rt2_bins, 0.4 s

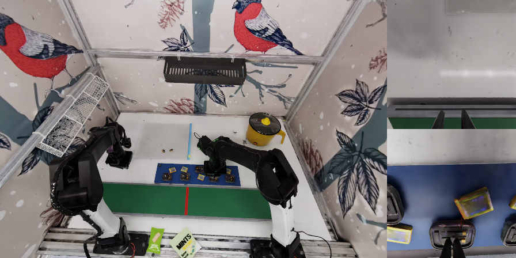R 290 -67 30, -4 -3 -100, -2 -100 3, 1. L 297 364 78, -1 0 -100, 0 -100 0, 19. Camera -82 29 809, 66 2 -75, 4 -100 1

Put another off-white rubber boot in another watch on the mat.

0 128 128 126 129 128 128 255 128 128 128 128 128 128 200
